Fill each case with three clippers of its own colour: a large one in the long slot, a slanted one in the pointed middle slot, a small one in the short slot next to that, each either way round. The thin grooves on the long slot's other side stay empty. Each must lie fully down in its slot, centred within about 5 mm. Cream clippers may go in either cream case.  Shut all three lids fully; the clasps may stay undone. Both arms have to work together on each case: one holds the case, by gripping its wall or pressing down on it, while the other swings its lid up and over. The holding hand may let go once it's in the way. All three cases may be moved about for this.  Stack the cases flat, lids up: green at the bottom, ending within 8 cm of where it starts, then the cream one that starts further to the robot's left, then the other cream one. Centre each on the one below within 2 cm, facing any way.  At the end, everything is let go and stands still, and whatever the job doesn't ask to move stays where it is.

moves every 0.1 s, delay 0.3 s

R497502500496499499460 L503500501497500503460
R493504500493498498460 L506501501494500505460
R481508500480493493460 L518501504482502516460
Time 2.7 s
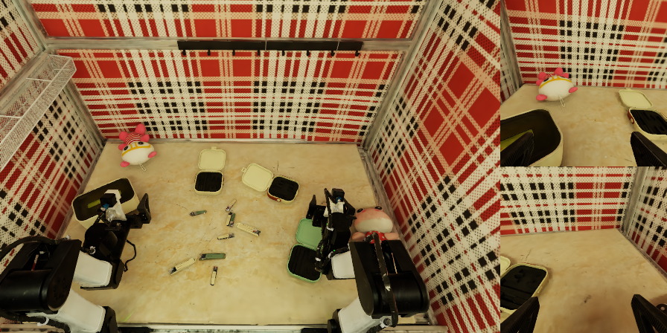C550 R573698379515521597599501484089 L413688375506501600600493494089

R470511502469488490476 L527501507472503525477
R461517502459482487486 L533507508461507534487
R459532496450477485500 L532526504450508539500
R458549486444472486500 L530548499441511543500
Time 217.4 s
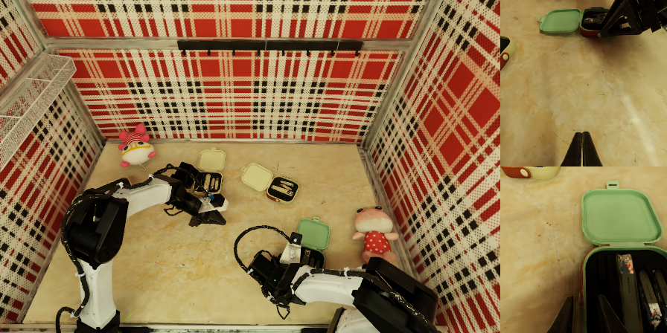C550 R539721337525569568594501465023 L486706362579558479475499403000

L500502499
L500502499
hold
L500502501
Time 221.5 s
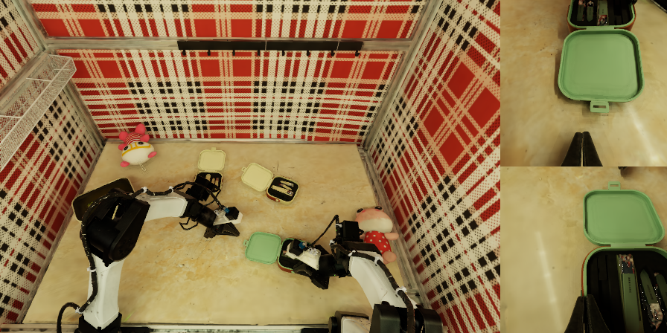C550 R540714326435574515530508595002 L496718358579557477473498404000

R492486506504497508499
R492486506504498508499
R492487506503498508499
R493489504503499506499
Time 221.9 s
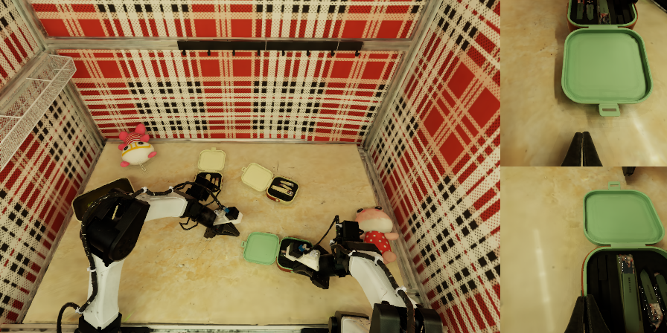C550 R539714326434574515526504597002 L496718358579557477473498404000

R495493502501500505499
R497496501
R499498501
hold
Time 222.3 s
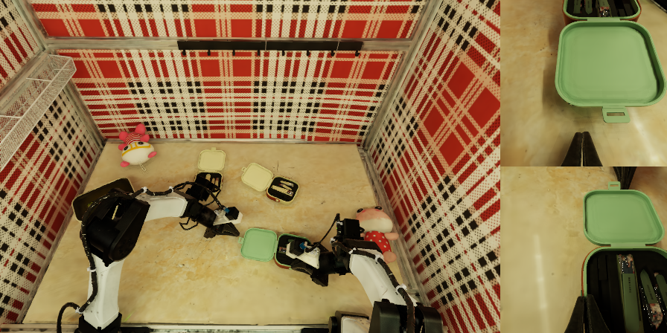C550 R538711328430569516524502597002 L496718358579557477473498404000

hold
hold
hold
L502501499
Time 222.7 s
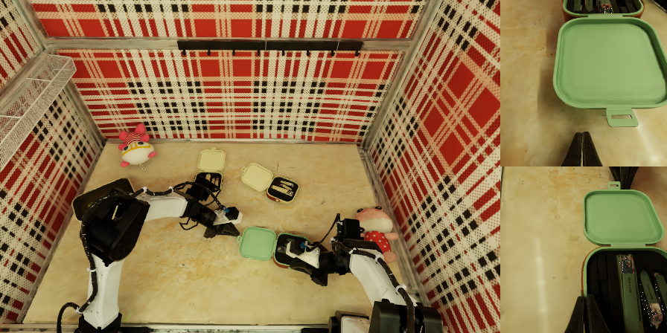C550 R537710328428568516524503597002 L496718358579557477473498404000

L504501499
L512503497
L519504495501499500500
L522504494
L523503494
L516499500
R501501500 L509496503
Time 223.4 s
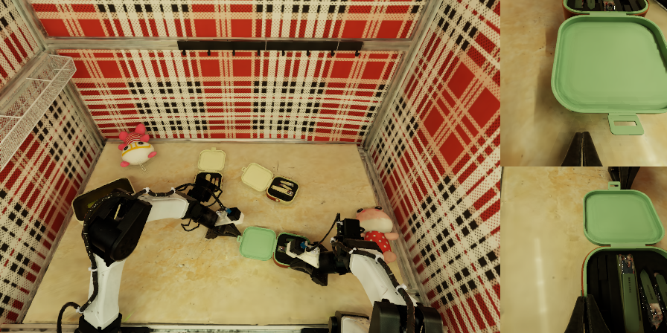C550 R537710328428568516524503597002 L498720357579557477474497403000

R501505500 L504487504
R500508500 L501480504
R500514499 L502473503
R500518498 L505466503503500498500
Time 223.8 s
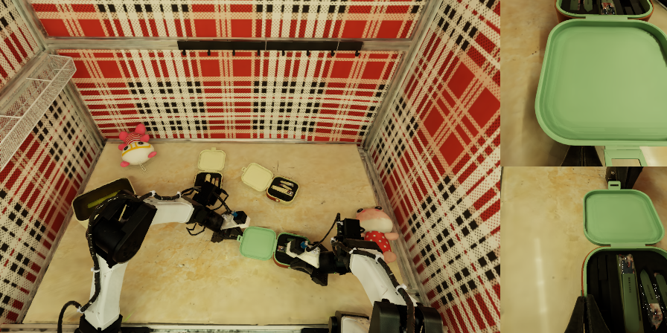C550 R537710328428568516524503597002 L502721355578558477475496403000

R500523496 L512458503504500497500
R499524495 L517454505505500497500
R499523495 L522453505506500497500
R499522495 L525454501506501498500
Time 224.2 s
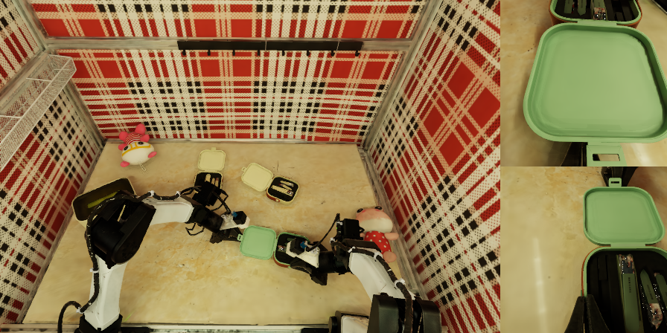C550 R537713329428568517525503597002 L501720354577559476475492403000

R499518496 L528454499506501499500
R499514496 L530453498505500500500
R499509496 L532453498505500500500
R499507494 L532455497505500501500
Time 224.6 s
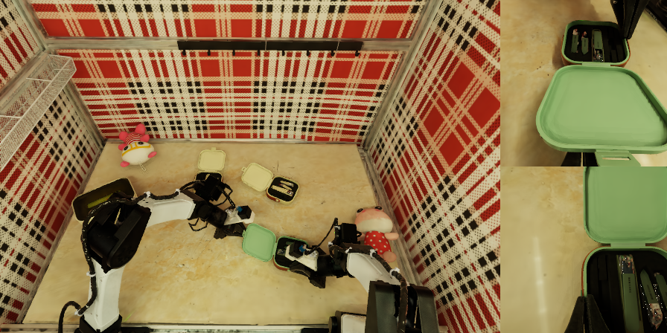C550 R537718329428568516525503597002 L505713354577559477476494403000

R498507492 L533460496505499501500
R498507491 L534465495505499502500
R498507491 L532474495504499502500
R498505493 L530481497503499501500
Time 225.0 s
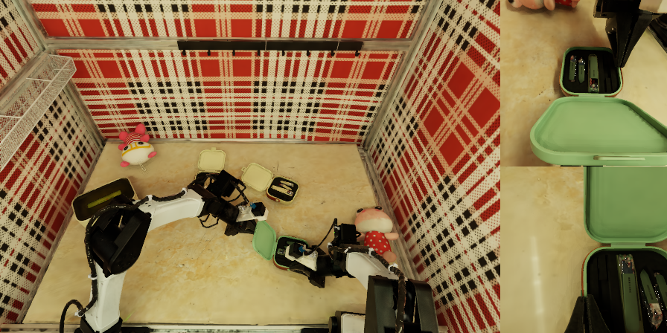C550 R538719330429568517525502597002 L514705353575562477475495403000

R499503496 L522490499
R500502497 L515497501
R500501497 L510495502
R500501497 L509491503
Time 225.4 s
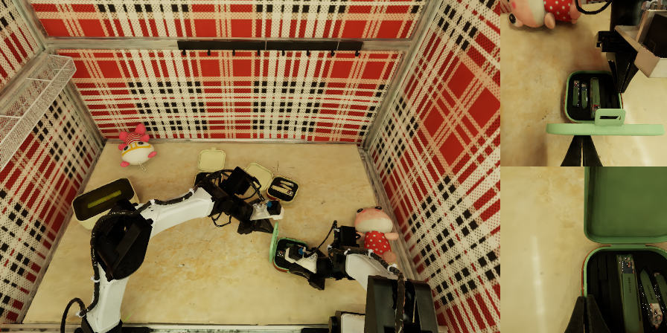C550 R538721329429568517525502597002 L524698350574564478474497403000

R504493496499499500514 L511489502504500499500
R510485495499499500511 L513489501504500499500
R511478492499499500508 L523493499504500499500
R510472492 L530497497503500499500
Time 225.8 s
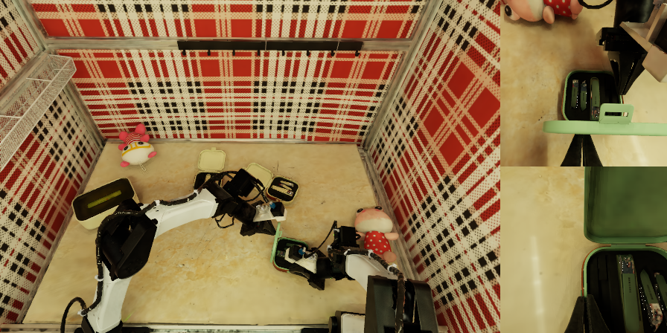C550 R538721329428568517525502597003 L525700350573565478476495403000

R498476481 L535503496503500498500
R489481471 L537507496503500498500
R484486467497499499500 L535509499504500497500
R482492465494500499500 L533507501505499496500
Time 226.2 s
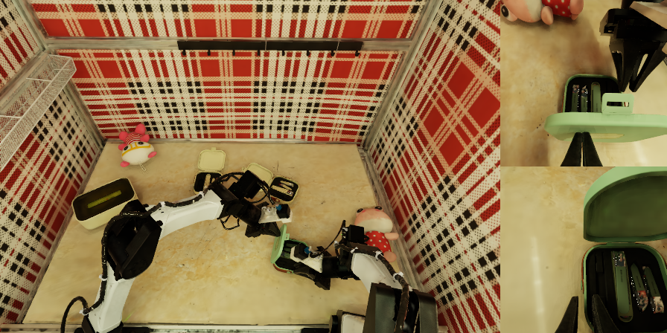C550 R540715327428567518525501597013 L529702348571567478476495403000

R488497474492502499500 L529508503505499495500
R495501483492504499500 L527509504505499495500
R501504492493505498500 L524510505505499495500
R503506495494504497500 L521510505505499495500
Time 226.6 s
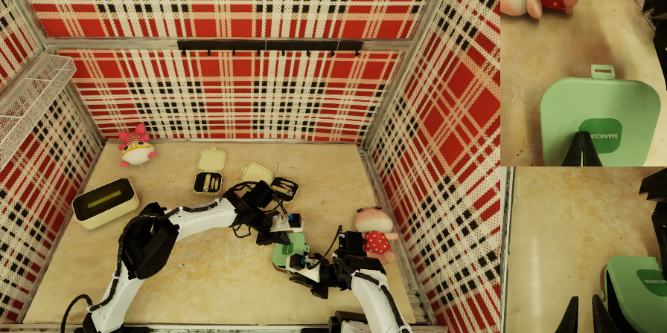C550 R535709319427566519521495598013 L536709345570568477475493403000

R503504497496503497500 L517504505505500494500
R504504498497502497500 L514504504505500495500
R504504498497502497500 L510504502504500497500
R503504498498501497500 L508504501503500498500
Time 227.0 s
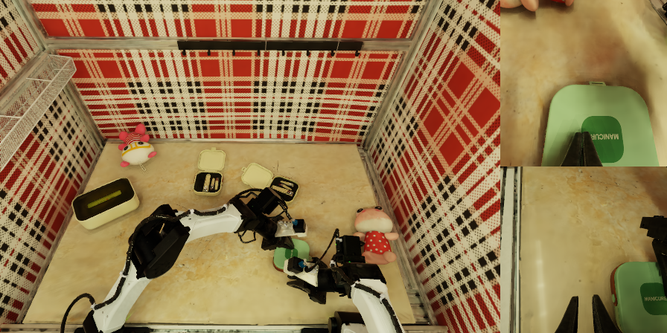C550 R533708317427565518523499597013 L540715345571567478476494403000

R503503499498501497500 L506504499
R502502500 L505504499
L504504499
L504504498
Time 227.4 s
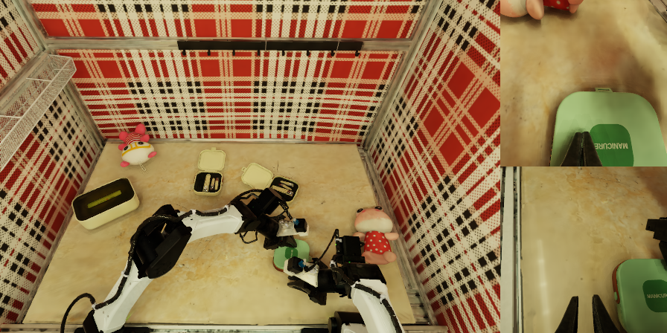C550 R534709316428567518524501597013 L542715346573565480476497403000

L503504498
L502504498
L501504499
L499504499
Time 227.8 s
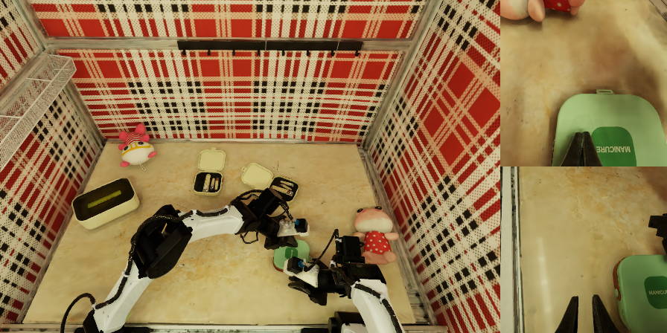C550 R534710316429568517525501597013 L543715347574565480476498403000

L499504499
L498504499
L499504499
L499504499
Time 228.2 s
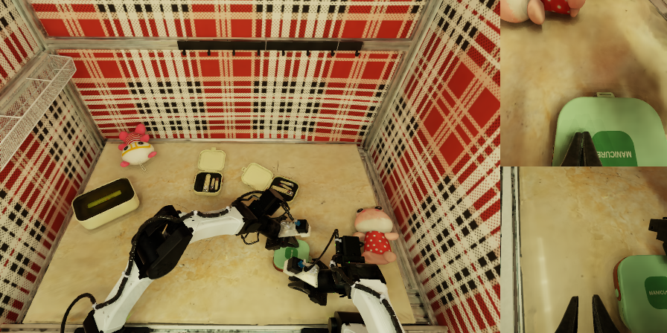C550 R534710316429568517525501597013 L544715346574564481475499403000

L498504499
L499503499
L499503499
L499503499
L499503499
L499503499
L498503499
L499503499
L499503499
L499503499
L498503499
L499499499
L499494499
L498489499
L499484499
L498474500
L496464499500500501500
L478461499502501505500
L461457499504502508500
L438457499507503512500
L423458500510504513500
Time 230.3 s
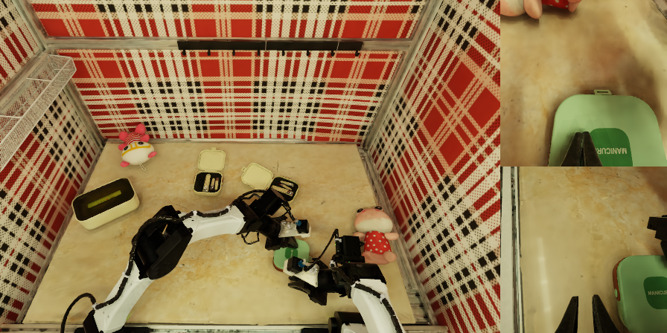C550 R534710316429568517525501597013 L542715346571568480476496403000

L414461504512504514500
L413465504513506515500
R497500505500502499500 L415469502513507515500
R494500510499504499500 L414473500513508516500
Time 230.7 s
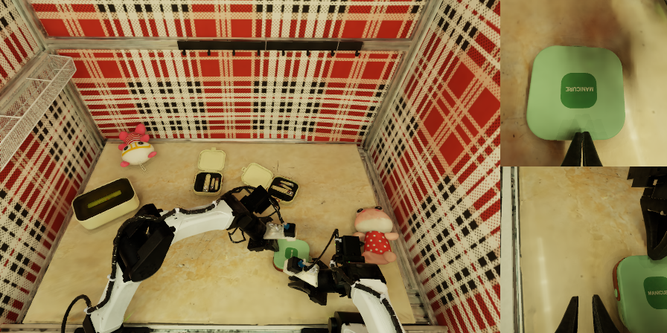C550 R534710316429568517525501597013 L524713343556581480476493403000

R483500531497512495500 L413474499512508517500
R476501551495521491500 L413474500512508517500
R470500571495530490500 L413475500512508517500
R470499587497539489500 L412477499511508518500
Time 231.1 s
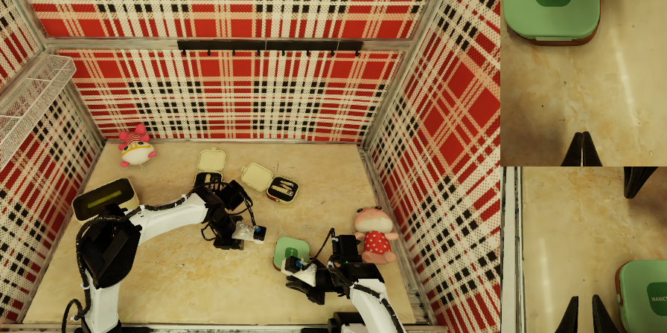C550 R532709316429568515524503597013 L496711343536592485473495404000

R469497595501543490500 L415479498510508518500
R468494597504544492500 L418480498510508518500
R468490595507544494500 L439481499508507513500
R469490593508544495500 L458481500507506508500
